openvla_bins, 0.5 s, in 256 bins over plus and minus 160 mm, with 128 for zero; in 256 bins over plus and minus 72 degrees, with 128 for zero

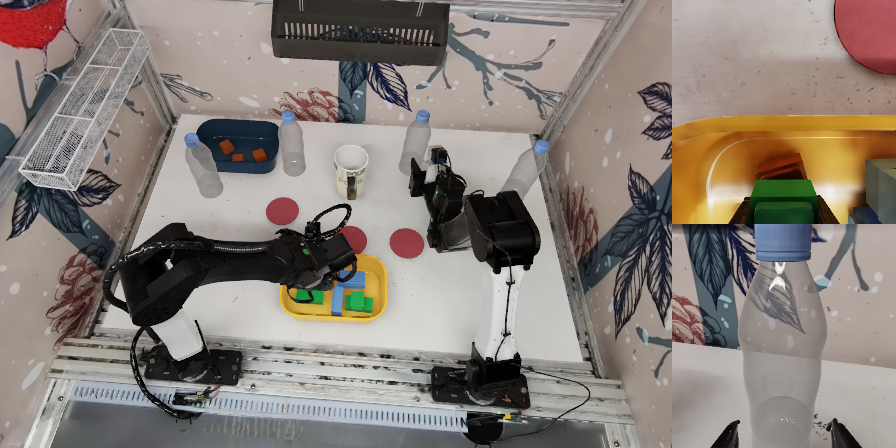R 229 -163 1085, -14 -81 57, 99 -12 8, 48. L -53 121 979, 1 15 99, 100 5 -2, 30. Camera 946, 1 -53 -85

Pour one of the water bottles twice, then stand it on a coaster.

128 128 128 128 128 128 255 128 128 128 128 128 128 204
